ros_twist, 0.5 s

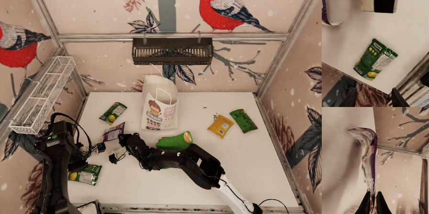R 363 253 91, 67 69 -27, 11 27 96, 12. L 198 379 157, 15 5 -99, -89 -42 -16, 50. Camera -120 22 909, 64 3 -77, 2 -100 -2

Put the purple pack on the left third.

right_twist: {linear: {x: 0.000, y: 0.000, z: 0.000}, angular: {x: 0.00, y: 0.00, z: 0.00}}
right_gripper: {position: 0.010}
left_twist: {linear: {x: 0.000, y: 0.000, z: 0.000}, angular: {x: 0.00, y: 0.00, z: 0.00}}
left_gripper: {position: 0.050}
